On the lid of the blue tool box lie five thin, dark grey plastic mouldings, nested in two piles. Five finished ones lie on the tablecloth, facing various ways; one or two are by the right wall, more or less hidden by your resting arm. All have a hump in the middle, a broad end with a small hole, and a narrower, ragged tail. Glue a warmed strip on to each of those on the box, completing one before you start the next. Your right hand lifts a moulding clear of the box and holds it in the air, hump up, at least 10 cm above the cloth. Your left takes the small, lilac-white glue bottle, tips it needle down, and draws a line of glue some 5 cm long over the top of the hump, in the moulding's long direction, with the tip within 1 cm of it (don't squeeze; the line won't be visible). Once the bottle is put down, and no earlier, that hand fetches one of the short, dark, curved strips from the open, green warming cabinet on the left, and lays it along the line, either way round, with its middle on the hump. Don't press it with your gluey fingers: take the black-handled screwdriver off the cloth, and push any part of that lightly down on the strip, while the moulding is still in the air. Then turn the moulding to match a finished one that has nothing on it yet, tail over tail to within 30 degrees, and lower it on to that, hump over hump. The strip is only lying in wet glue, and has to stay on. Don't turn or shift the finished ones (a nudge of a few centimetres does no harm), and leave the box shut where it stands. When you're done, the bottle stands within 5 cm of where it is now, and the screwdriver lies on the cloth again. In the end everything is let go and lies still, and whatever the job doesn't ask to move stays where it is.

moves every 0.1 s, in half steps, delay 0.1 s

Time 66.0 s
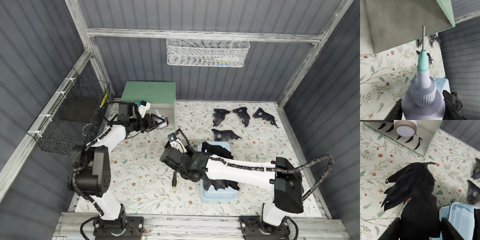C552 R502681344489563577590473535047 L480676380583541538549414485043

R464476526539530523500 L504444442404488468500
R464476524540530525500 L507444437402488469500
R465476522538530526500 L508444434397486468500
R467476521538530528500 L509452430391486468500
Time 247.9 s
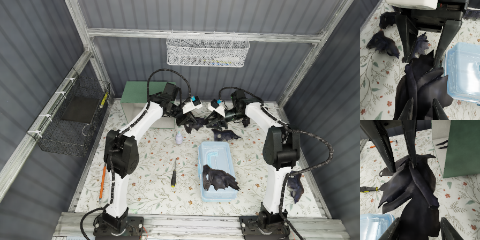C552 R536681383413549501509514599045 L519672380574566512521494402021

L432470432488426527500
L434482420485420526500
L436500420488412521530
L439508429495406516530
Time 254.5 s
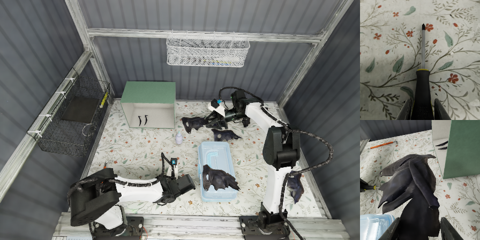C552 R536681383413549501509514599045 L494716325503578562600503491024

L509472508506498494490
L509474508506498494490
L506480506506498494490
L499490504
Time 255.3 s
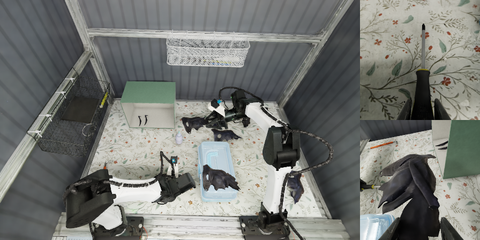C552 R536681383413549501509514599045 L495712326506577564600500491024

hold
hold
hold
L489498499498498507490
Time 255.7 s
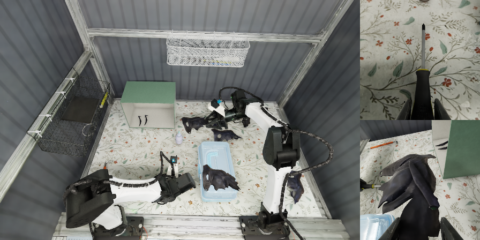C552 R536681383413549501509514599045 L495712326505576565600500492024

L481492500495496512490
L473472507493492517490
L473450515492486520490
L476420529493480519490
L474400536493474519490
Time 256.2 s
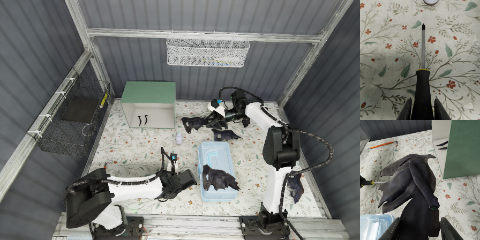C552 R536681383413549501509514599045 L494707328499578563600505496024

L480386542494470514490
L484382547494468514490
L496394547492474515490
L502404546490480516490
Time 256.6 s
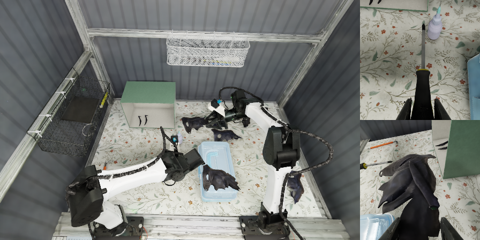C552 R536681383413549501509514599045 L497685338491576564599503511024

L522422537482496514490
L540434531472508511490
L550452526467520509490
L555470520465528507490
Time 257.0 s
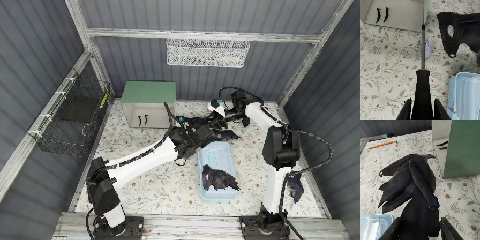C552 R536681383413549501509514599045 L504667348489577562599501516024

L550486513466530507490
L549496514470530505490
L549504520476524504490
L548508531483520499490
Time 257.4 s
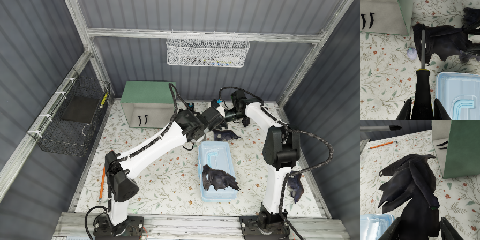C552 R536681383413549501509514599045 L513659354497582557600500506024

L542524533485516500490
L536540533488512502490
L528542522489508504490
L524540515489508504490
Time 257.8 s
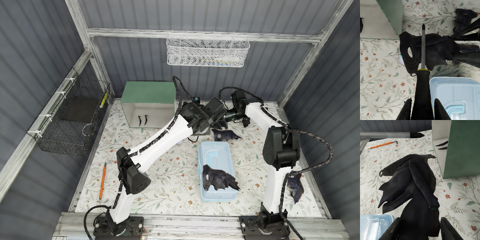C552 R536681383413549501509514599045 L518660360500584555600499502024

L519528507490508501490
L513520500492506501490
L510516499492506501490
L510516499492506501490
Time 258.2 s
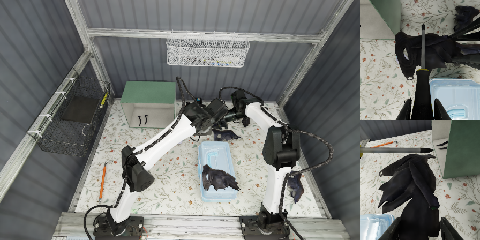C552 R536681383413549501509514599045 L520662361499584554600501501024

L510516499492506501490
L510520499492506501490
L508520498492504501490
L504514499494504500490
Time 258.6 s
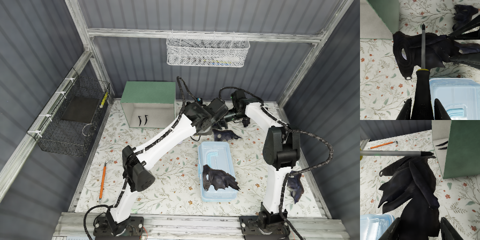C552 R536681383413549501509514599045 L521662361500585553600500500024

L502508499
hold
hold
hold
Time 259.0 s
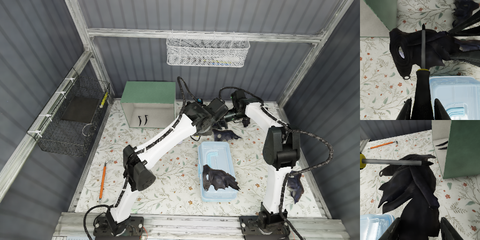C552 R536681383413549501509514599045 L521664361501586551600500498024

hold
L503504503502498499490
L508510506505498496490
L506514506
L503514503503498497490
L501496502504498494490
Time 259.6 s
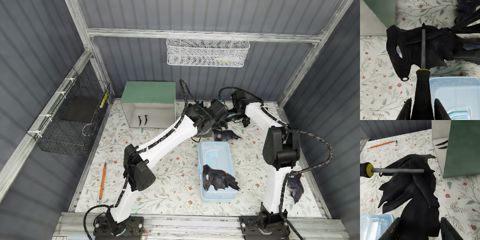C552 R536681383413549501510514599045 L522668362500586550600501498024

L497492497
R498496501 L493494492501500497490
R498496501 L490496489
R496496501 L490496489
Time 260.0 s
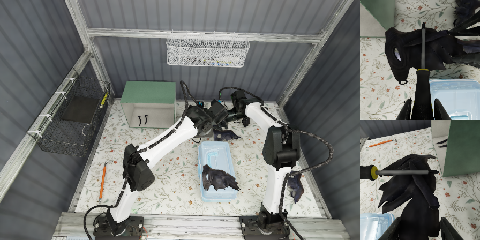C552 R536682383413550501510514598045 L522669363500586552600500499024

R496496499 L490496489
R498496501 L490494489
R498496501 L490494489
R498496501 L490494489
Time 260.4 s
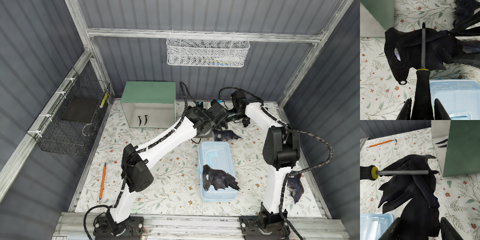C552 R536682383413550501510514598045 L522669363501585552600500499024

R496496501 L490494489
R498496501 L490494489
L493496490
L493500492
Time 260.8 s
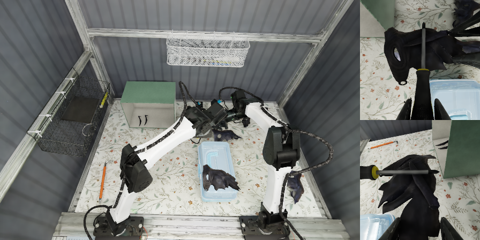C552 R536681383413548501509515599045 L522668362501585553600499499024

L495502491
R501504502 L496502493
R501504502 L496502493
R501504504 L496502495
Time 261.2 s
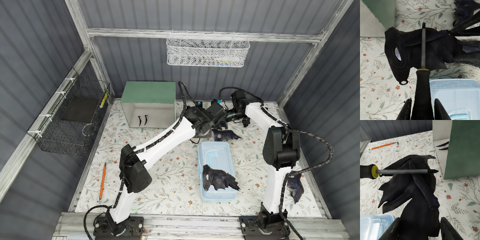C552 R536681383412548501509515599045 L521668362501585553600499499024

R501504504 L499502496
R501504504
R501504504
R501502504
R501502504
R501504502
R501502504
R501502504
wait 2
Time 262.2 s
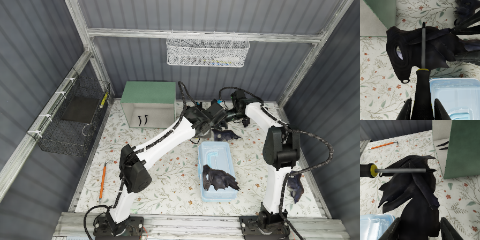C552 R536681383412548501509515599045 L521668362501585552600500499024

hold
L494492496497500503506
L488484489494500506500
L497474499499500503500
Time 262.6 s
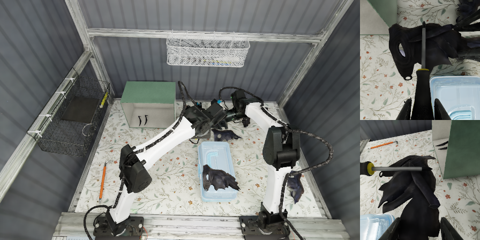C552 R536681383412548501509513599045 L520668360499587550600502498024

R501506496 L516470516505498496500
R501510491 L520486523507498496500
R501510491494500500490 L518496524508498498500
R501510491 L512506519506498498500
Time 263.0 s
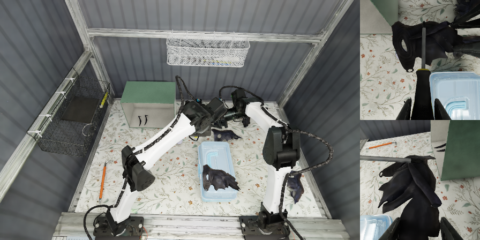C552 R536680384412548502509511599045 L519663359500588548600501498025

R501510491 L513502521508498498500
R501510491 L516500522510498497500
R501508491 L516500522511498496500
R500506494 L516498522511498496500
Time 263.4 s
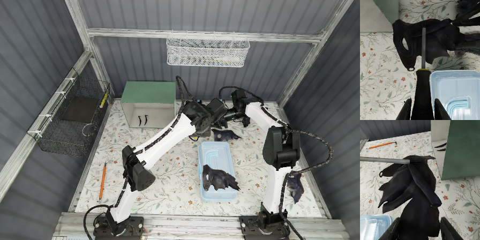C552 R536680384412548502509512599045 L519664359499588547600502498025

R501502496 L511496520510498497500
L505498515508498499500
L501500510
L500498506
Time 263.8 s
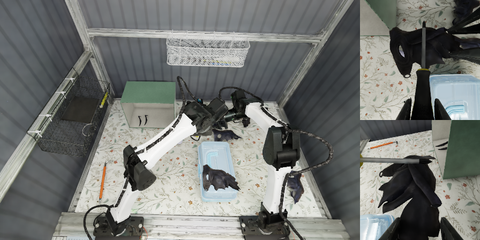C552 R536681383412548501509514599045 L521663361501586550600500498025

hold
L497502499
L497502497
L497504497
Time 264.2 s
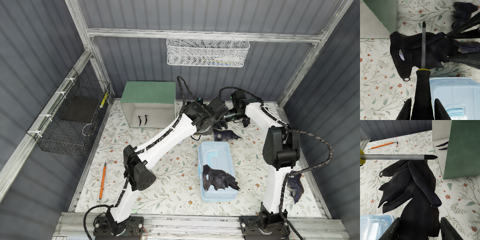C552 R536681383412548501509514599045 L521663362501585552600500499025

L497504497
L499502496
L499496498
L499496498
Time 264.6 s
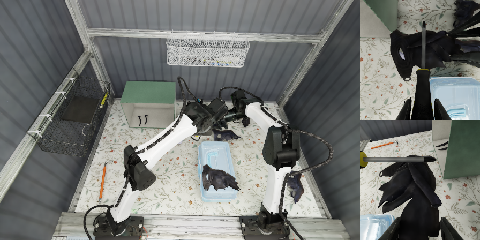C552 R536681383412548501509514599045 L521664362500586551600501499025

L497496499
L499496498
L499496498
L499496498
L499496498
hold
L495488491498498501500
L490480482
R500496527508510499490 L490470476503496501500
R501492554515520500490 L491470473506496500500
R504486578519534500490 L501470479515496495500
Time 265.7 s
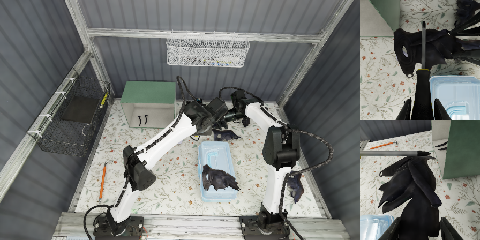C552 R536681384412548502510514598045 L520663360499586551600502500025

R507476594523546501490 L506470487524496488500
R515468600523556499490 L498478486523496486500
R521448605525564500490 L496484487523496486500
R529432610528576502490 L495496485522498484500
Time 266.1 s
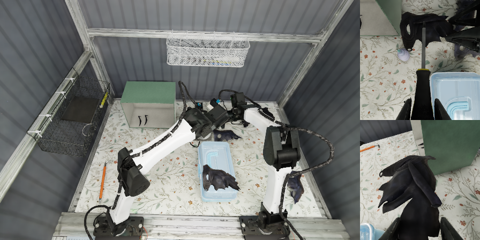C552 R536687393414548518528515595045 L519663356498583555600503500025

R536428610528586502490 L496506480522498484500
R545436605526596502490 L492520475524498482500
R550442602523602501490 L493526473526498477500
R549446587521604501490 L481546462528500476500
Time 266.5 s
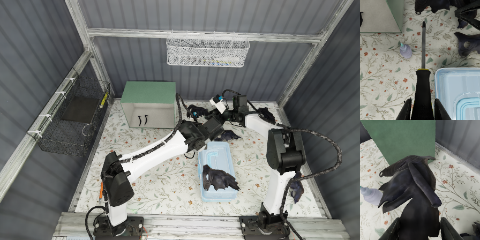C552 R542689403428551547561513579045 L515670350499580560600502499025

R552444578521604501490 L475560455529500474500
R559446565521604500490 L468574445526502477500
R567446556521604500490 L465582442525502479500
R568440549525604498490 L470580447521502481500
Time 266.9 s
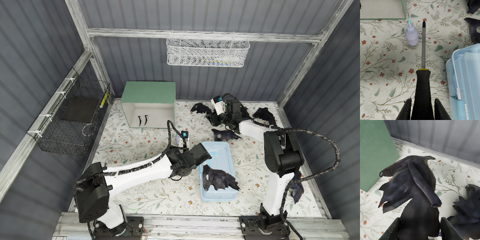C552 R546696409457557570588510546045 L505686338503576565600499496025

R567434546527604500490 L474578452518502484500
R565446534524602496490 L485568467514502485500
R566462523519600494490 L491560478510502486500
R560476516514594491490 L497554490505500490500
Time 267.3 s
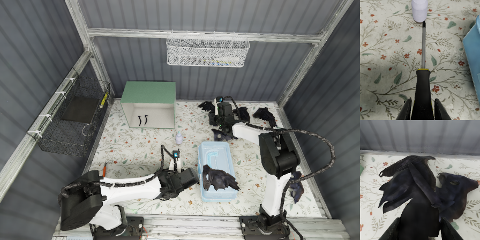C552 R552697411492558581600505507045 L497703328506573568600499492025

R556490509509588489490 L499552496500500494500
R551492502506578487490 L497544499497498499500
R546490498506572487490 L491544497496498506500
R541484497508564487490 L492532496496500506500
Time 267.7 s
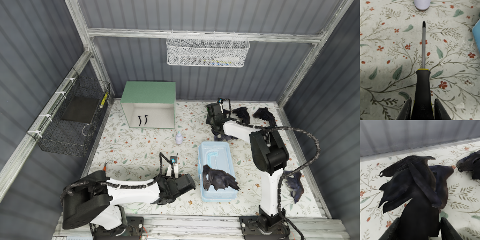C552 R556702411522561576596499473045 L496710327507573568600499491025

R537484497508558485490 L497520497
R528480503511550488490 L501514497
R520476510516544491490 L501512497
R512478517518536492490 L499514498
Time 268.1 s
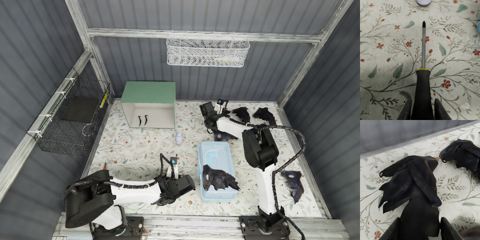C552 R559705411540563567588494453045 L495712326506573568600500491025

R504482520521528493490 L499512496
R504490520522520495490 L499508496
R504496518522516495490 L499504498
R507492515521514493490
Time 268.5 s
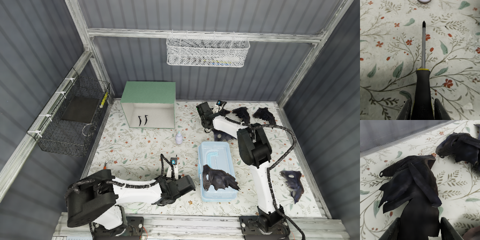C552 R558709412545563563584495446045 L495713326505574567600501491025

R506490513520512491490
R508480512518512492490
R507476510518512490490
R507472510518512490490
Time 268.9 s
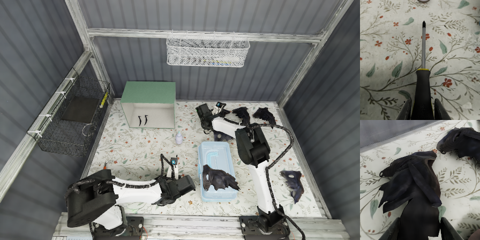C552 R558712412545563563584495445045 L495713326506574567600500491025

R507472510518512490490
R507470510518510490490
R507470510518510490490
R507472510517510493490
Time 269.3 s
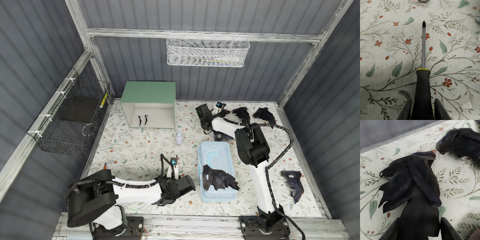C552 R558712413546562563583495444045 L495713326506574567600500491025

R507476508515508493490
R509482508511508494490
R508486506507506496490
R505492503
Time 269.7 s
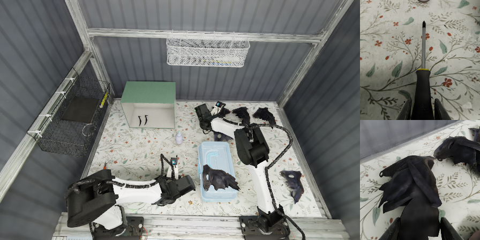C552 R559709414550557565581497442045 L495713326506574567600500491025

R501494502
R499492503
R499494503
hold
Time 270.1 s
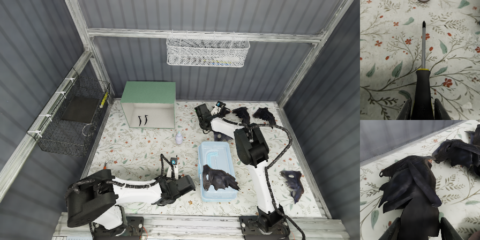C552 R559709414551556565580497440045 L495713326506574567600500491025

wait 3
R498508501500498500490 L504506501499500498500
R497514505503498501490 L509510501500500494500
R497522503 L509518501498500494500
R498532501499498498490 L508522499
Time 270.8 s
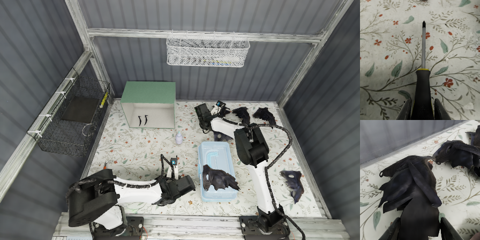C552 R559708415551555566580498440045 L495715326506574567600500491025

R501538496 L509520501497500497500
R502540493495498497490 L506516500
R503536491495498497490 L504512501497500497500
R505534488494498496490 L503510501497500499500
